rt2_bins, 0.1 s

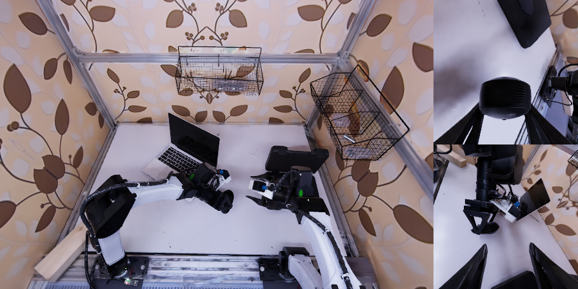R 233 -176 195, 44 79 -42, 87 -26 41, 63. L 225 -80 72, -4 -68 -73, -61 -57 56, 57. Camera -130 -58 888, 63 2 -77, 1 -100 -1

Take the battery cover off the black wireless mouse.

0 125 139 126 129 100 146 79 123 136 144 102 152 136 210
